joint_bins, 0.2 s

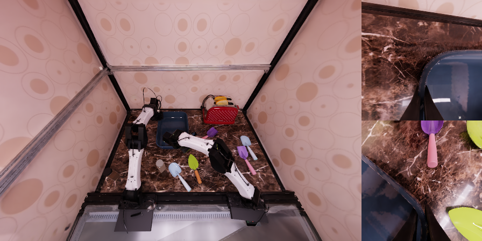R joints 61 140 118 -74 34 113, 334 13 56, 41 -39 -82, -80 -59 -12, 12. L joints -5 144 128 -49 5 -9, 584 241 57, 41 -12 -90, 2 -99 14, 3. Camera -54 64 798, 64 -1 -77, -1 -100 0

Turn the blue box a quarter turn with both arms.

128 125 132 122 128 126 0 127 126 135 118 125 129 0
